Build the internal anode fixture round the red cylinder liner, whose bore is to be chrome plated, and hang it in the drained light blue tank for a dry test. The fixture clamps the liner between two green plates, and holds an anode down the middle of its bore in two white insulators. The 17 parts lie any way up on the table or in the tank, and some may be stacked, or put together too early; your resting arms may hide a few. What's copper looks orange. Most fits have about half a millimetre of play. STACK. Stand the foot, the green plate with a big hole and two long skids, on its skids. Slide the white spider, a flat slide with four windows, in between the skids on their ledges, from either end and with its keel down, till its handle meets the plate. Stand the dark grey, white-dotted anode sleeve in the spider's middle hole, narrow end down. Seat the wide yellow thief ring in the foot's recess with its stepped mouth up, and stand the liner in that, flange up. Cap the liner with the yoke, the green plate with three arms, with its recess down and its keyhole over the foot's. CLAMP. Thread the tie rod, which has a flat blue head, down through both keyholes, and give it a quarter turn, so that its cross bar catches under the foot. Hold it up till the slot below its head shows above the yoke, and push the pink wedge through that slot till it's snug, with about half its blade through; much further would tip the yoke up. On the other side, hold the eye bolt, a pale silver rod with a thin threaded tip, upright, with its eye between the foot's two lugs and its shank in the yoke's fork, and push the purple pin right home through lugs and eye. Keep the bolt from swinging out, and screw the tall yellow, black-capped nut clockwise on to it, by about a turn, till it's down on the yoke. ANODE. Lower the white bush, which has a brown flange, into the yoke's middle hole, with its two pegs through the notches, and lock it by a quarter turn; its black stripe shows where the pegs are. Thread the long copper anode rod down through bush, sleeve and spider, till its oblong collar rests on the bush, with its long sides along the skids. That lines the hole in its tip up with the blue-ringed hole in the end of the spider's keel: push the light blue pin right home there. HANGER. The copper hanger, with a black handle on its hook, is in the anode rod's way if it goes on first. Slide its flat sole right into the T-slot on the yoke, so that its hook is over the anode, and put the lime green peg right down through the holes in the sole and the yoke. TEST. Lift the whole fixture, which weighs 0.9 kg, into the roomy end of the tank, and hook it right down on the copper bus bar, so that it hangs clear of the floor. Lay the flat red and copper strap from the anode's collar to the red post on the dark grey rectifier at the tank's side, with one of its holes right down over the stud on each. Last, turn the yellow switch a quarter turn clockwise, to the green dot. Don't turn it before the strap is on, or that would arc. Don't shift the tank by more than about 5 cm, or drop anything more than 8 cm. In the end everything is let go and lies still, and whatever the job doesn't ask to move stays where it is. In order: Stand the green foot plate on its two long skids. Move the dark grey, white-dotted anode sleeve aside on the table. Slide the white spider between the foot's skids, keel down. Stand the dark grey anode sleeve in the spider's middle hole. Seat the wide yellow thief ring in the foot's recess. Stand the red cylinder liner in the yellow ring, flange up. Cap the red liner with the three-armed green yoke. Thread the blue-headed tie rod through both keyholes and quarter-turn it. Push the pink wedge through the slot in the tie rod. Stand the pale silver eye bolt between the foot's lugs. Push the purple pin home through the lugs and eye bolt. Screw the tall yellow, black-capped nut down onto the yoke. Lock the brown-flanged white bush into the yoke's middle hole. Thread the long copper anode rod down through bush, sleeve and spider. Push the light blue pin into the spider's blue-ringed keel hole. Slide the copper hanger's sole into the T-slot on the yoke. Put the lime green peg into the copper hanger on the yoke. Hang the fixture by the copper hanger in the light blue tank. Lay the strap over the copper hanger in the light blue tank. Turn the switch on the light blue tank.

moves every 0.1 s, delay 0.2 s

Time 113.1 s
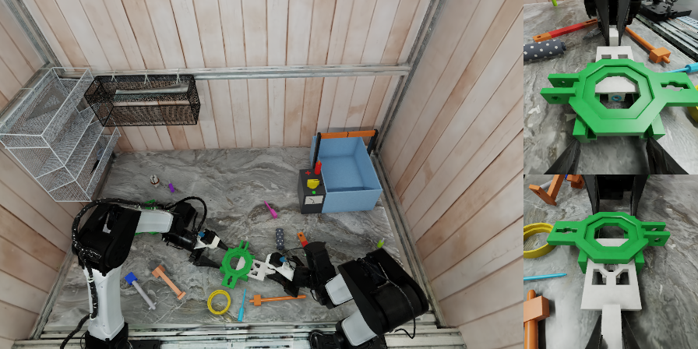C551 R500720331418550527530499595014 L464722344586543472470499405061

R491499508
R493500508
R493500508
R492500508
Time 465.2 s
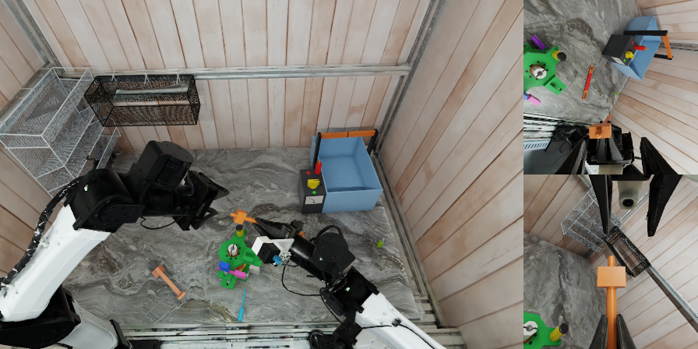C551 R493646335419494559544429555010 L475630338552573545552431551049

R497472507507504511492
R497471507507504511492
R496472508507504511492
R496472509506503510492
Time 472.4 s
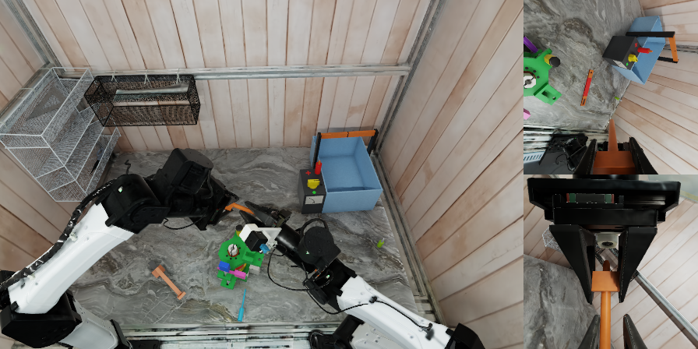C551 R486640341422482560554431548023 L481639343551573545552432551027

R499503500 L500496500
R499503501 L500496500
R500503501 L500496500
R506504496 L500496500
R513506491 L499497500
R518507487
R519510486498500498500
R519510487497500496500 L496501497502505505490
R518510487495500495500 L493502495504510511490
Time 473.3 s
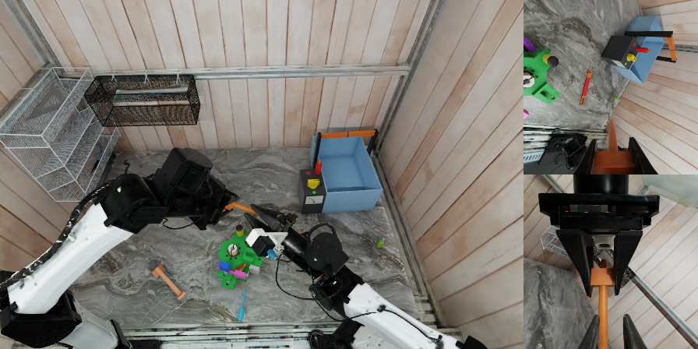C551 R490638337423478560556431546023 L481639343552572546551431551027

R520506486493499495500 L492509495508518521490
R521504485491499496500 L493519497511524529490
R518504488480498500500 L494533498513529536490
R514501489472497504500 L493540498513531540490
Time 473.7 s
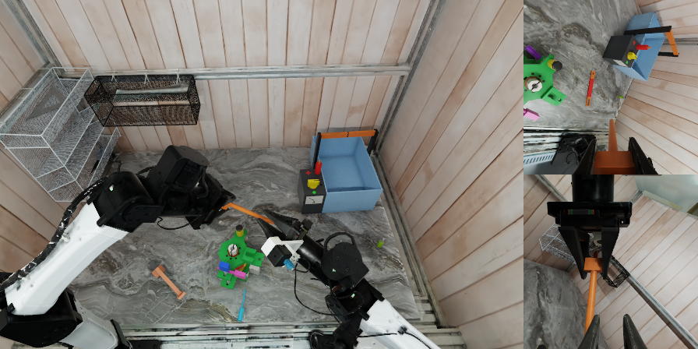C551 R498635332424477560557431546023 L479636342550574545561433542027

R505507497460498509500 L492536499513530538490
R499519504451500512500 L491531500513529536490
R495529509446503514500 L492524501511525531490
R493533512444505515500 L492521502510521527490
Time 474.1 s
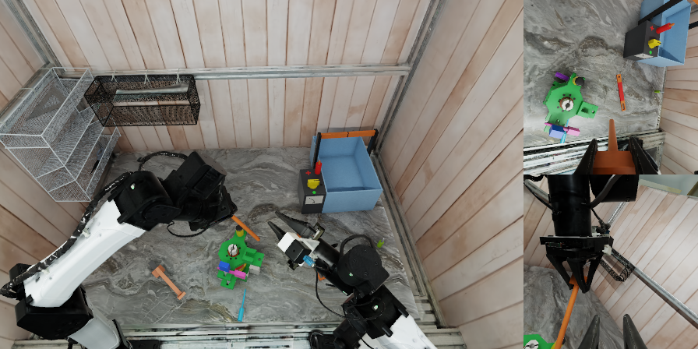C551 R503630328424484563561448560023 L478645341536583543588455513027

R495532512444510516500 L493519502508517523490
R498528510445513517500 L493519503507515521490
R500525506448516518500 L494521502506514521490
R503524505449519518500 L494524502505513521490
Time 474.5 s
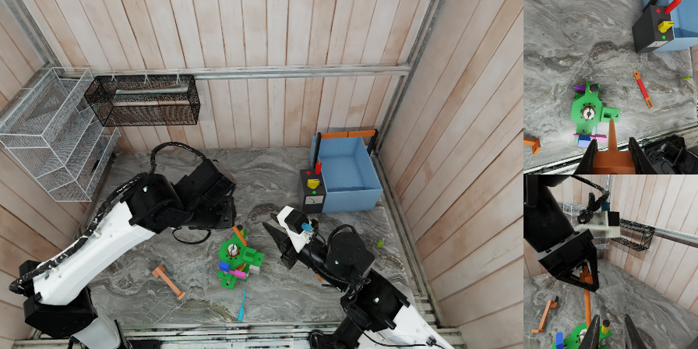C551 R500637330426507567566494575023 L477649340527585545596474491027

R502530499451522516500 L494527502504512521490
R502534495452524513500 L494528502503510519490
R501547484456523505500 L495524502502507515490
R503556476460523497500 L496519503501504511490
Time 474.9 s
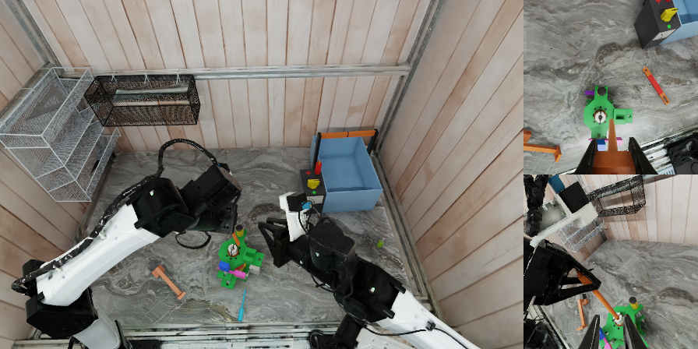C551 R497642330432528568573539556023 L476651340521586547597489478027

R507562467470518488500 L498514503501502508490
R513562463479515481500 L498513503500501506490
R522558462491511475500 L498513503500501506490
R529554461500507472500 L499513502500501505490
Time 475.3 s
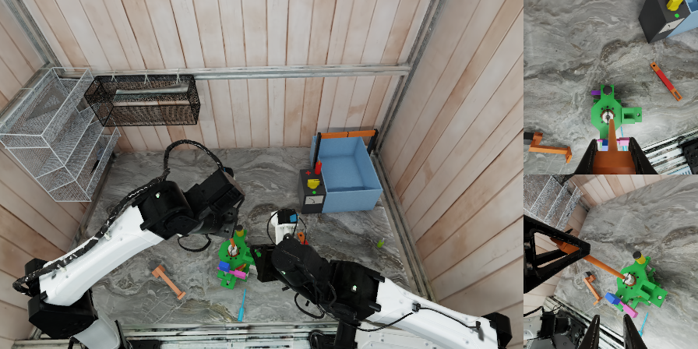C551 R493658320442555560580554528023 L475653340518586548596495474027

R537547463514502469500 L499511502500500504490
R542541467525498468500 L500507502
R539528477535493474500 L501503502
R533515489541490481500
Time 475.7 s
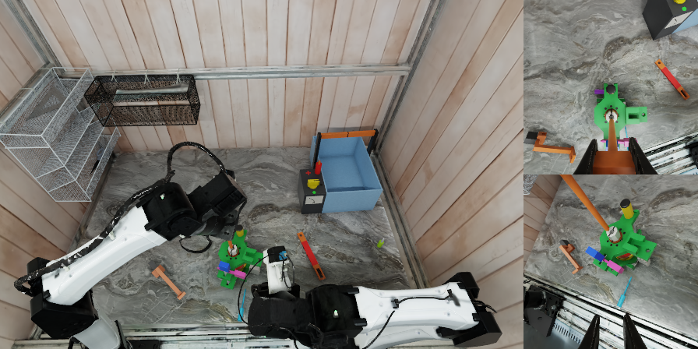C551 R495673302453568556588536531023 L475656340514587547596499473027

R520513507536491488500
R507514518530492493500
R498514527522496496500
R492511526516496497500
